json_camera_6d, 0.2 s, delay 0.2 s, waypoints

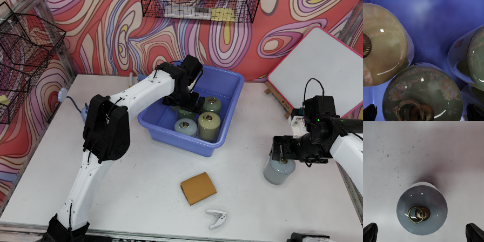R 323 99 694, 2 32 95, 100 6 -4, 93. L 14 -55 881, 14 29 95, 93 29 -22, 93. Camera 736, 0 -64 -77
{"right": {"position": [0.323, 0.099, 0.694], "rotation": [0.068, -0.946, 0.317, 0.997, 0.058, -0.041], "gripper": 0.093}, "left": {"position": [0.014, -0.055, 0.881], "rotation": [0.343, -0.911, 0.229, 0.929, 0.294, -0.224], "gripper": 0.093}}

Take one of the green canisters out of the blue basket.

{"right": {"position": [0.323, 0.099, 0.693], "rotation": [0.073, -0.944, 0.322, 0.997, 0.061, -0.047], "gripper": 0.094}, "left": {"position": [0.018, -0.041, 0.907], "rotation": [0.338, -0.926, 0.170, 0.925, 0.294, -0.240], "gripper": 0.093}}
